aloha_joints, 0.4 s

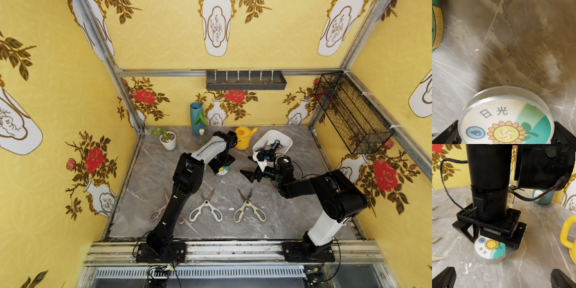R joints 18 100 32 55 -41 -8, 357 -74 137, 50 85 -17, 86 -51 0, 86. L joints -34 142 125 -75 0 -72, 396 46 37, -3 2 -100, 62 -78 -3, 80. Camera -126 69 888, 63 1 -77, 0 -100 -1
[-0.599, 2.471, 2.179, -1.312, 0.006, -1.254, 0.92, 0.312, 1.747, 0.555, 0.967, -0.707, -0.148, 0.99]

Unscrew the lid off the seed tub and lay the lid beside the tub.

[-0.599, 2.469, 2.116, -1.230, 0.006, -1.245, 0.44, 0.311, 1.738, 0.546, 0.944, -0.720, -0.149, 1.00]
